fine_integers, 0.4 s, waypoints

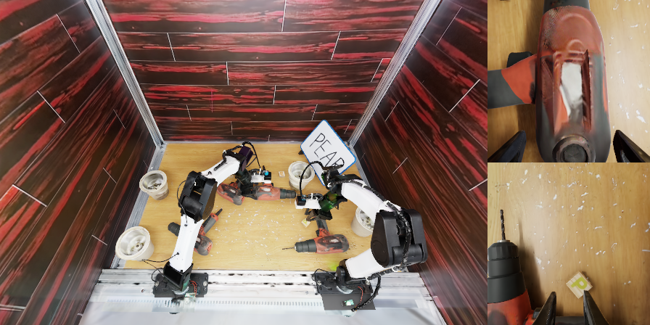R 232 -203 89, -9 46 -88, 99 -1 -11, 26. L 384 10 53, -9 -48 -87, -99 9 5, 81. Camera -134 62 897, 63 0 -78, 0 -100 -1
23215,-20263,8883,-19476,-18738,-3655,2619,38354,1041,5284,18301,-19845,4259,8082

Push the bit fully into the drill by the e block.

23198,-20264,8884,-19474,-18733,-3648,2562,38006,808,3203,18488,-19616,4096,8172
